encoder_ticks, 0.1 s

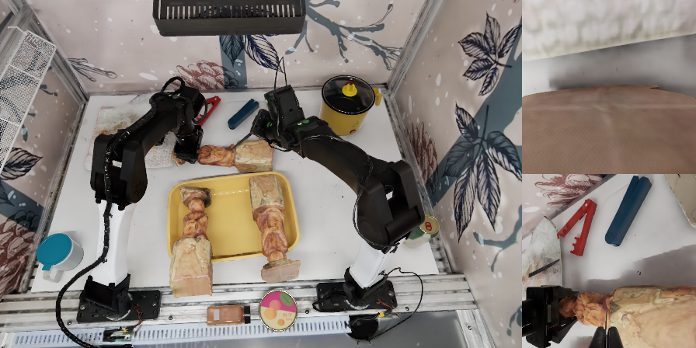R joints 27 100 77 -20 -3 48, 433 -66 178, 62 40 -67, -12 -80 -59, 1. L joints -20 136 115 -64 0 -102, 451 143 31, 8 -1 -100, 99 -13 8, 52. Camera -129 -45 883, 50 -3 -86, -4 -100 1
2361,3187,2927,1820,2013,2600,1,1826,3595,3357,1317,2046,886,52

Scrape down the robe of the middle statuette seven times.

2341,3149,2977,1721,1996,2573,0,1826,3595,3357,1317,2046,886,19
